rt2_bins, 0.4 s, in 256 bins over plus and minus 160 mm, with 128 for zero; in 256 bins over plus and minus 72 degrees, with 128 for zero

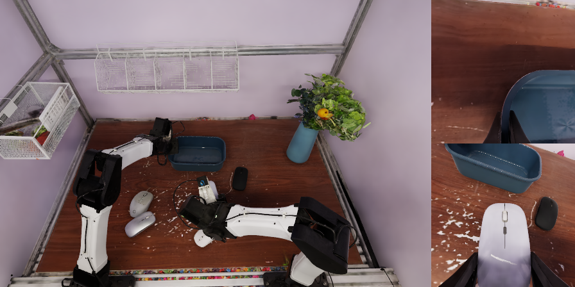R 251 -40 107, 75 3 -66, 20 -96 18, 57. L 533 132 54, 57 -13 -81, -4 -99 13, 6. Camera -127 -50 886, 63 -1 -77, -2 -100 0

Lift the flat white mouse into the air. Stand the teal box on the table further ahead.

0 134 166 136 124 125 138 208 127 126 117 128 127 127 255
